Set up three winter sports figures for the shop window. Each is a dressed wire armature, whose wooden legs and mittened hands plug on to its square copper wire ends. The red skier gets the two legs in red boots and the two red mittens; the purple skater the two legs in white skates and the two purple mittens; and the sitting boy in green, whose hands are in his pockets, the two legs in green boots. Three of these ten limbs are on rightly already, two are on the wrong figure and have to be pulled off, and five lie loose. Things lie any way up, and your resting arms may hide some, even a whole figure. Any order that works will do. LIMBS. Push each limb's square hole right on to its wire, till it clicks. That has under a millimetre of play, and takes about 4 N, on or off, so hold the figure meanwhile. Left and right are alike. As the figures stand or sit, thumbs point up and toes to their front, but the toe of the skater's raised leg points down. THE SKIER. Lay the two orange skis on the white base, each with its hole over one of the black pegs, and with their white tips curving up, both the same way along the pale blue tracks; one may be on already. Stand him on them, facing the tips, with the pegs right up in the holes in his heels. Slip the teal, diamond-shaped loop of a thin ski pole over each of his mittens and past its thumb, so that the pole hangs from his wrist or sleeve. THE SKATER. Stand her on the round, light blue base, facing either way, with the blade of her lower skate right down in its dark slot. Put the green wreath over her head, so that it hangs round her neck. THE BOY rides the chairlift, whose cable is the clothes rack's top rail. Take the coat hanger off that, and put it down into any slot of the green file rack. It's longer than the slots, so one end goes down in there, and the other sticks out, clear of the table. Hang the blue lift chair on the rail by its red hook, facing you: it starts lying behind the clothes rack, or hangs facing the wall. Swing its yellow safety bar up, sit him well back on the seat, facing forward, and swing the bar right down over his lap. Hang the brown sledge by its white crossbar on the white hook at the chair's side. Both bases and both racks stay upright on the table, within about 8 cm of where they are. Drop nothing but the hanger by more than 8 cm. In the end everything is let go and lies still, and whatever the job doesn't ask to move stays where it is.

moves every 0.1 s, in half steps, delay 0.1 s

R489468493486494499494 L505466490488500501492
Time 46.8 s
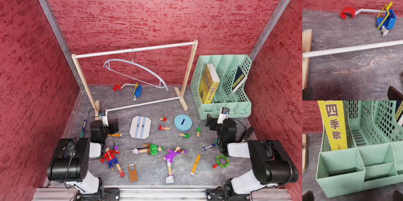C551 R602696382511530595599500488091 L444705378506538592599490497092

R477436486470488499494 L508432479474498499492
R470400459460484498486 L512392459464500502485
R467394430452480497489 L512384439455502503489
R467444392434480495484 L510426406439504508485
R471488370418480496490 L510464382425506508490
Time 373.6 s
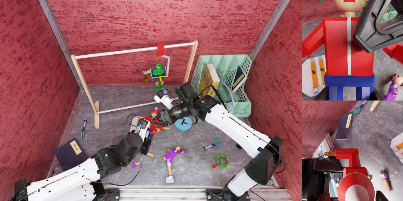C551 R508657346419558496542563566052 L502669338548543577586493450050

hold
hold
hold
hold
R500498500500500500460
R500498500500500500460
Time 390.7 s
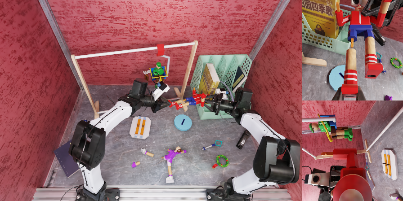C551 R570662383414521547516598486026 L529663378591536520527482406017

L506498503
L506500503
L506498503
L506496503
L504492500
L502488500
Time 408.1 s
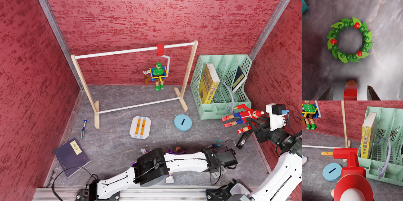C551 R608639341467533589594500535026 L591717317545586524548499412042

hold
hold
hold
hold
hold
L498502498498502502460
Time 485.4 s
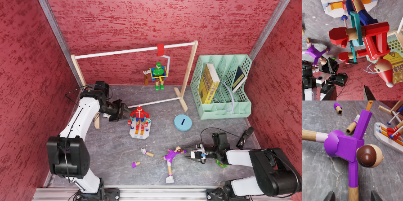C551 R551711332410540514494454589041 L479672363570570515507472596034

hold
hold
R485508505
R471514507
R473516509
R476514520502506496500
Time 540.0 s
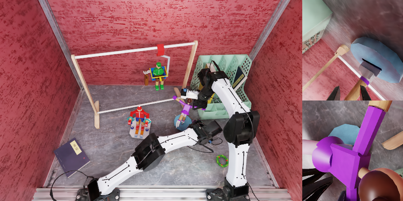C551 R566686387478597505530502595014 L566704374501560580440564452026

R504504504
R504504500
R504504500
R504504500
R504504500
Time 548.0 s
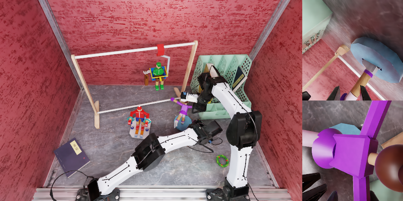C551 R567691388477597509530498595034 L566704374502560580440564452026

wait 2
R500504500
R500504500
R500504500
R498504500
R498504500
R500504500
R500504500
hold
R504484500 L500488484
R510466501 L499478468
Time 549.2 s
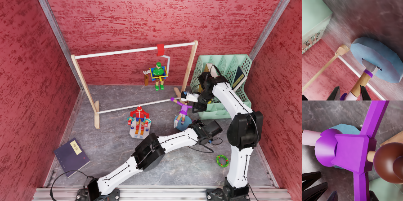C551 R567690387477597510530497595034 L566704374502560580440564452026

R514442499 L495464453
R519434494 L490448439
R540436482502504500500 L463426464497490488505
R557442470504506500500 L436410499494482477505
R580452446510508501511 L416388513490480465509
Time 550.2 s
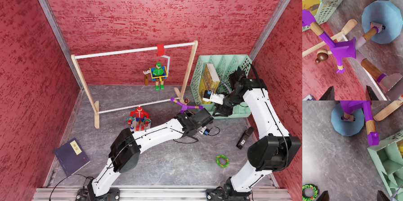C551 R589669368476594523537487592057 L549675367512565575460572443039

R552582423500494500513 L460444482491502469500
R546584422498494502508 L479474490492502479500
R541584418498494502512 L494498495493502487500
R537584415496496502508 L496510496495500493500
R533588411494498501514 L496504498497498494500
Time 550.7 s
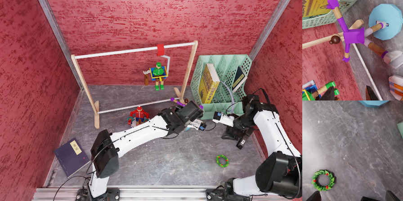C551 R599686348475595517539494592077 L542665364523566572469575441039

R534590409494500501510 L496496500499498492500
R534590409494504499508 L496496500499498492500
R535588411494508497500 L494496501499498494500
R526582440496506496500 L494492501499498494500
R522580466499504492500 L496490502
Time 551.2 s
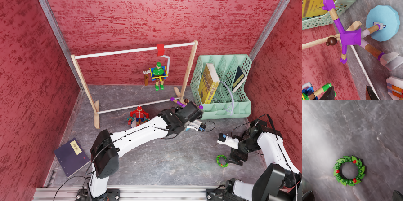C551 R605704327473596511545502589090 L542666363524567571470574440039

R515556491501500492500 L498490500
R514532501503500492500
R515512508503500492500
R512510501 L500504500
R509510495 L500504500
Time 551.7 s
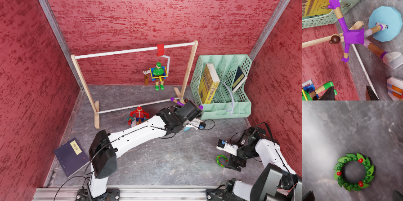C551 R606711324475596513546500589090 L542665364525566571472575440039

R507510493 L500504500
R505508492 L500504500
R505506494 L500504500
R502504496 L500504500
L500504500
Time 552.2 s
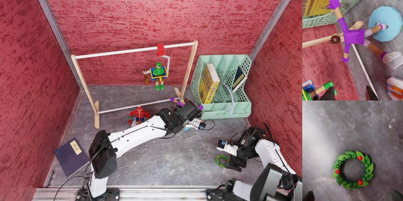C551 R607712324477596513546499589090 L542665364525566571472575440039

hold
hold
hold
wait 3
R496518502
R493532505
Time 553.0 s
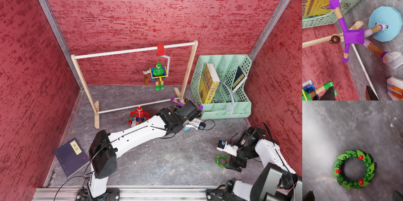C551 R607713324477597512546500589090 L542665364525566571472575440039

R493532505
R495526512
R496522516506500499500
R494522516
R495518514
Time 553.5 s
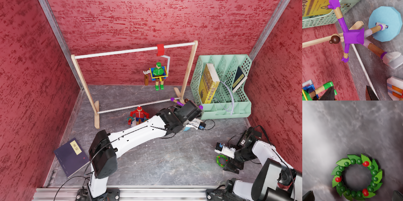C551 R606719323476597511545501589090 L542665364525566571472575440039

R495514514
R495512514
R493514511
R491516511
R493512511
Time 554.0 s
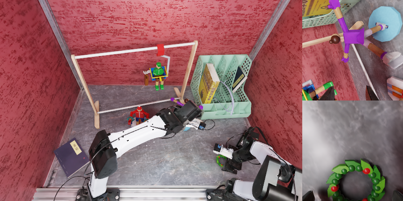C551 R606722324477597511544500590090 L542665364525566571472575440039

R495506510
R497500510
R495498508
R493498505
R493498505
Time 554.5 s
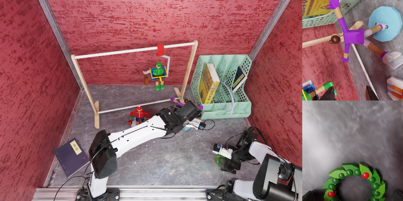C551 R606723325477597512545500590090 L542665364525566571472575440039

R496498504
R498498504
hold
hold
hold
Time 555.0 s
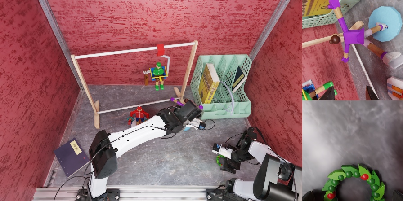C551 R605723325477597512546500589090 L542665364525566571472575440039

hold
R498498502500500500460
R500498502500500500460
R500500500500500500460
R502498500500500500460
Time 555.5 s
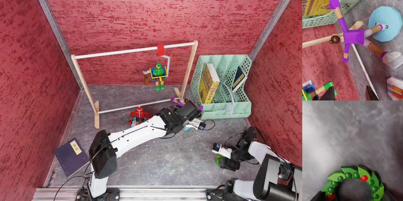C551 R605723325477597512545500589066 L542665364525566571472575440039

R502500500500500500460
R502500500500500500460
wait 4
R500474500
R500448500
R497410512
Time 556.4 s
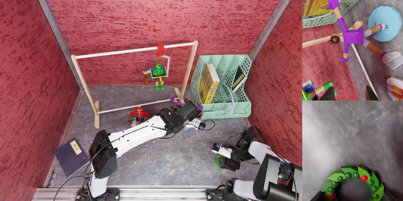C551 R605722325477597512545500589066 L542665364525566571472575440039

R494386519502498502490
R486382539
R475388548495496510490
R464400559493496511490
R461408564493498511490
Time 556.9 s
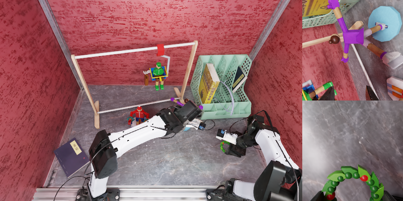C551 R605700338477596518542493590066 L542665364525566571472575440039

R455412570493500511490
R452414575495502512490
R444420579497502512490
R439426580499502510490
R438440570499502510490
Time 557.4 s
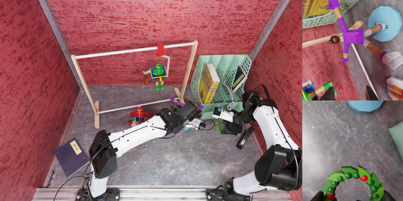C551 R597681357472594519539493592066 L542665364525566571472575440039

R444452561499502510490
R448460553497504508490
R464474535495504506490
R458478536497504506490
R454480539499502506490
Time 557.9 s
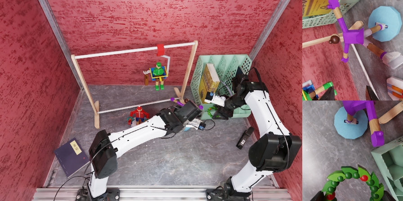C551 R587672371468592522538492592066 L542665364525566571472575440039

R442474554501502506490
R455482544501502506490
R454488541501502506490
R449492543501502506490
R436488558505502507490
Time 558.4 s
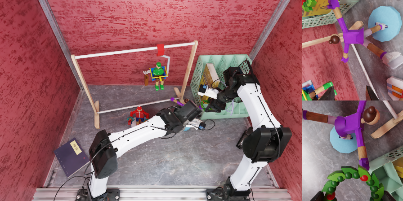C551 R579668380465591523537491592066 L542665364525566571472575440039

R447492545503502506490
R449500543503502506490
R453504543503504506490
R449506549505502507490
R451506547505502507490
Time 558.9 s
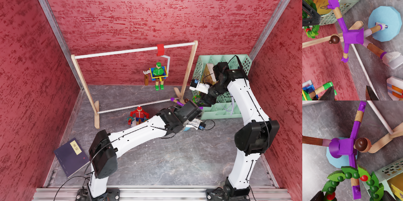C551 R568668388462590523537491593066 L542665364525566571472575440039

R464504538506502505490
R474504534506502505490
R479508528506502505490
R479510526506502505490
R479512524506502503490
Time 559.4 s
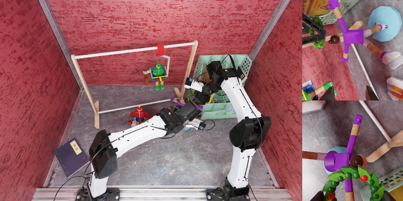C551 R563670392461589524537492593066 L542665364525566571472575440039

R479516524506500503490
R480520522
R482524522
R484522518
R486518515
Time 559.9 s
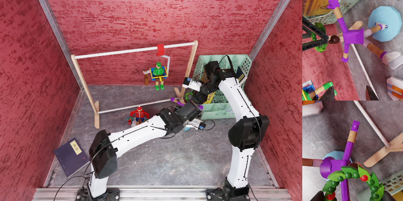C551 R561671394460588525537490592066 L542665364525566571472575440039

R489514513
R491512511
R493512511
R493512509
R493512509
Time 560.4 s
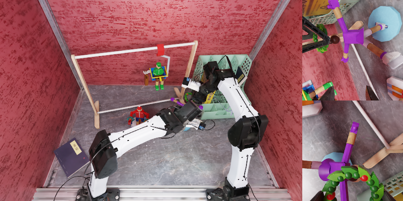C551 R560672395460588526537490592066 L542665364525566571472575440039

R493510507
R495508508
R498504504
hold
hold
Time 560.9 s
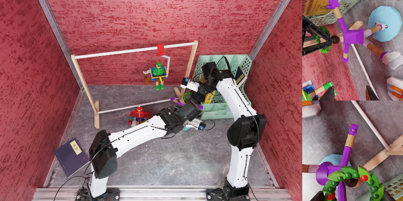C551 R559673396459588526537490592066 L542665364525566571472575440039

hold
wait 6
R500508502
R498522504
R495530508
R493528509
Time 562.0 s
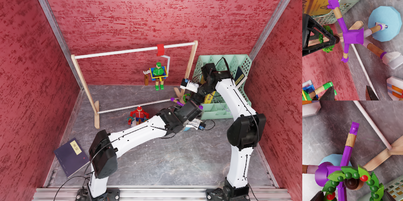C551 R559677396460588524537491593066 L542665364525566571472575440039

R495512512
R497508514506502501490
R499506512506502501490
R499508512
R499506508
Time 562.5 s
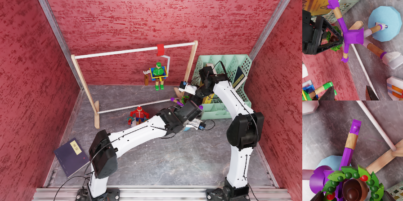C551 R558682397459588524537492592066 L542665364525566571472575440039

R497504508
R497506508
R497506506
hold
hold
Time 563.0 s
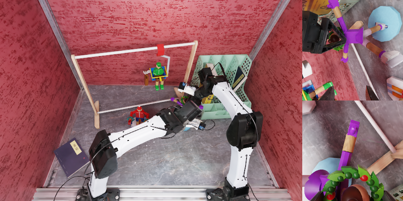C551 R557683398459587526537490592066 L542665364525566571472575440039

hold
R502502496
R502502496
R502502496
R502502496
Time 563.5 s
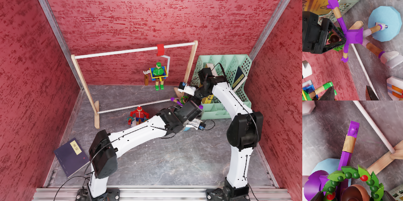C551 R557683398459587527538489592066 L542665364525566571472575440039

R502502496
R502502496
hold
R502502496
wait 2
R500502496498500500514
R500502498498500500511
R500500498498500500510
R498492504
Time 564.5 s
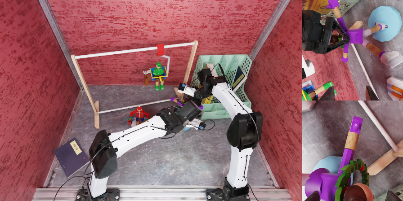C551 R558685397461588525538491592077 L542665364525566571472575440039

R497488510
R497488510
R497488510
R497490508
R497496506
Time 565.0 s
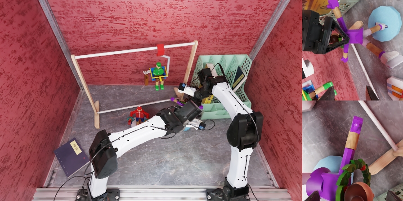C551 R558684397461588525538490592077 L542665364525566571472575440039

R498498504
R498500504
R498500504
hold
R500504502
R500504502
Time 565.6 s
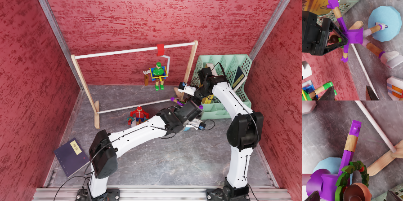C551 R557683398460588526537490592077 L542665364525566571472575440039

R500504502
R500504502
hold
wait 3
R511476493 L474488495500498504500
R522452484 L449478491497498506500
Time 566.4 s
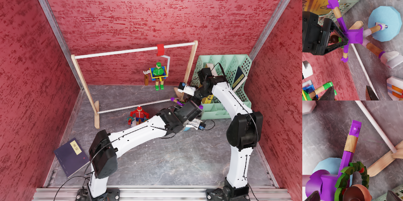C551 R557683398459588526537490592077 L542665364525566571472575440040

R542424464500498500500 L411460481497496510523
R562410442500496498500 L382436472497496510523
R575408411500492496505 L367418462499496508533
R576396387506486497505 L362420456499496508522
R570394370512486499509 L364442454495496512519
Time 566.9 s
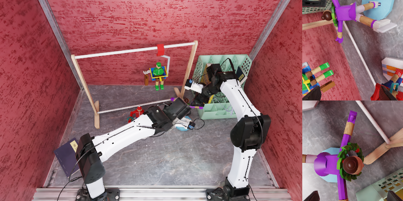C551 R566673393460588527537489592080 L525659360518569570469572438077

R566410362512486501506 L368460456492496515508
R568434364510490501507 L393478463493498513500
R568450370510494501500 L415486465493498511500
R558466383508496499500 L451492473493502507500
R547474392508494499500 L474494481496502504500
